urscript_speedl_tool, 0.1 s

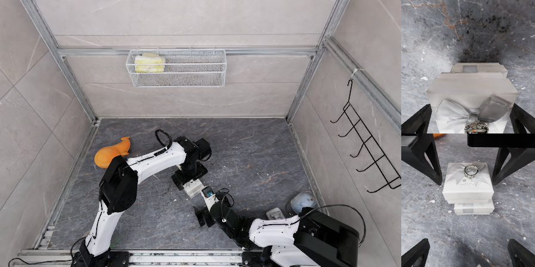R 17 813 332, -49 51 71, 82 -1 57, 94. L -46 807 419, 0 100 -2, 81 1 59, 94. Camera 880, 0 76 65, 100 0 0

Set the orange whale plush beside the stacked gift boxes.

speedl(in_tool([0.000, 0.000, 0.000, 0.00, 0.00, 0.00]), a=5) # right
rq_move(0) # right
speedl(in_tool([0.056, -0.023, -0.146, 0.01, 0.06, 0.27]), a=5) # left
rq_move(0) # left
